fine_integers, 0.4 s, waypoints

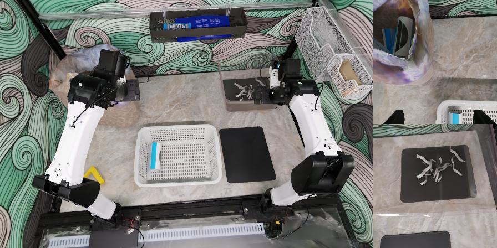R 394 -334 236, 52 -4 -85, -8 -100 0, 92. L 376 205 352, 63 3 -78, 1 -100 -3, 69. Camera -88 15 919, 49 -2 -87, -7 -100 -2
39355,-33371,23572,30014,-1161,8524,9225,37559,20473,35160,-29326,51,-10313,6908

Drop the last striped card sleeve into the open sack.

38338,-33301,23457,30050,-1100,8407,9256,29789,14787,24462,-30967,170,-6393,6950
